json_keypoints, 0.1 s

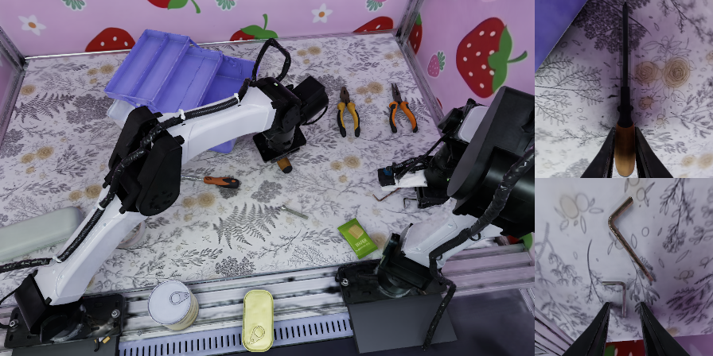R 171 -430 17, -1 -1 -100, 98 -21 0, 39. L 323 -130 22, 27 -4 -96, 30 -94 12, 23. Camera -132 -45 697, 50 -6 -86, -12 -99 0
{"right": {"points": [171.5, -428.5, 137.5, 142.1, -424.2, 17.5, 199.6, -436.2, 17.4]}, "left": {"points": [290.9, -124.9, 137.7, 329.9, -150.1, 24.9, 316.9, -109.4, 19.5]}}

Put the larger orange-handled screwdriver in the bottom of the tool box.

{"right": {"points": [171.5, -428.5, 137.5, 142.6, -424.3, 17.5, 199.1, -436.1, 17.4]}, "left": {"points": [275.9, -133.3, 147.4, 311.4, -147.4, 33.2, 305.3, -128.6, 30.8]}}
